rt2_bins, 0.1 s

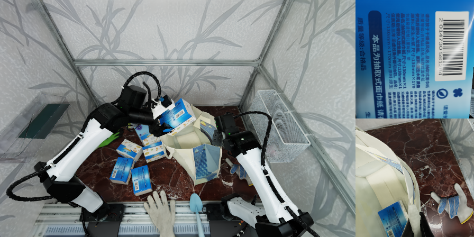R 267 -278 278, 60 -16 -78, -25 -97 1, 8. L 266 -34 399, 21 -83 -52, -97 -24 0, 77. Camera -124 -60 881, 65 -1 -76, -1 -100 0

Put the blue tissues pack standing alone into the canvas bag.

0 128 128 128 128 128 128 254 128 128 128 128 128 128 67
